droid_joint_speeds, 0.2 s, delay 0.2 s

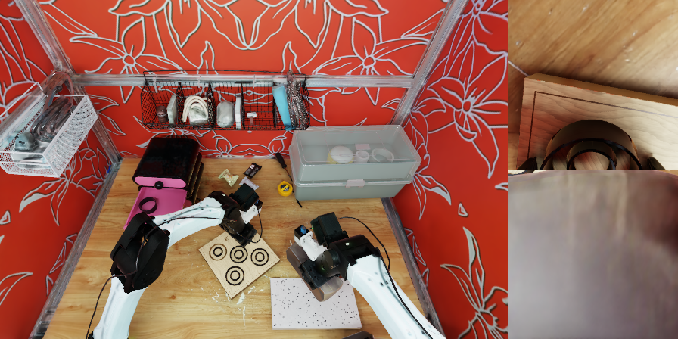R joints 19 66 50 -61 -4 -15, 207 -226 123, 20 13 -97, 54 -84 0, 65. L joints -41 128 99 -49 0 0, 362 -8 34, 17 -14 -98, -65 -76 0, 68. Camera -74 -65 877, 66 2 -75, 2 -100 -1

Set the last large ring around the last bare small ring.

[0.26, 0.33, 0.22, 0.10, 0.05, 0.20, 0.74, 0.05, -0.14, 0.10, -0.25, 0.01, 0.02, 0.28]
